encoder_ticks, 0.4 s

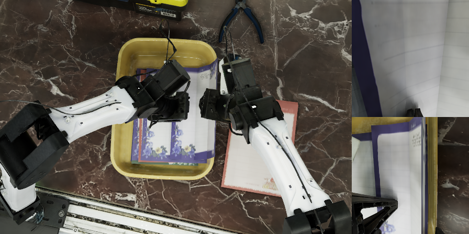R joints 28 97 69 -39 -14 25, 322 -83 104, 20 40 -90, 15 -92 -37, 46. L joints -41 114 72 -24 16 -54, 303 -21 29, 9 -46 -88, 14 -87 47, 0. Camera 74 -53 1078, 20 4 -98, 21 -98 0
2366,3148,2832,1601,1885,2328,46,1587,3342,2867,1773,2234,1437,0

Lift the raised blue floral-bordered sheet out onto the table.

2372,3165,2833,1614,1904,2333,46,1580,3361,2864,1759,2225,1433,0
